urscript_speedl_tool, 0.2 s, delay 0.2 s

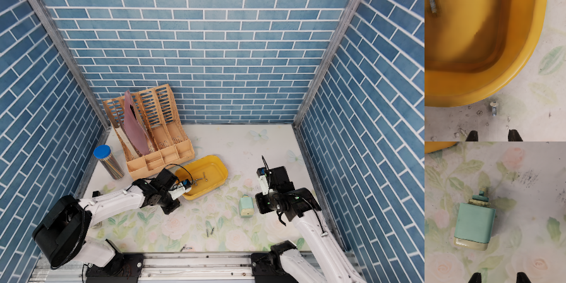R 198 731 312, -11 91 40, 96 0 28, 30. L -154 854 350, 30 93 20, 57 0 -82, 22. Camera 901, 0 77 63, 100 -1 0

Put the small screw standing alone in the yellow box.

speedl(in_tool([0.000, 0.000, 0.000, 0.00, 0.00, 0.00]), a=5) # right
rq_move(174) # right
speedl(in_tool([-0.004, 0.004, 0.056, 0.00, -0.01, -0.01]), a=5) # left
rq_move(194) # left
